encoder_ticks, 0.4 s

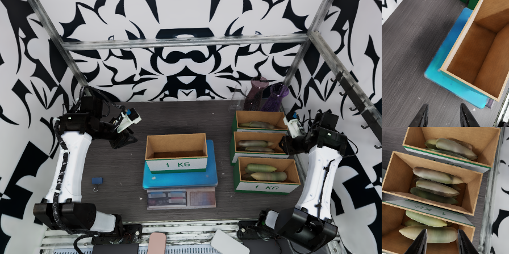R joints -29 73 83 -76 -19 -35, 267 -386 271, 49 9 -87, 17 -98 0, 35. L joints 0 85 98 -80 31 55, 303 215 301, 31 -52 -79, -87 -50 -1, 36. Camera -117 -9 959, 57 -1 -82, -3 -100 -1
1721,2878,2995,1179,1834,1653,35,2048,3018,3164,1132,2398,2672,36

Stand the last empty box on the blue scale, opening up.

1721,2878,2995,1179,1834,1653,36,2050,3008,3156,1131,2401,2671,36
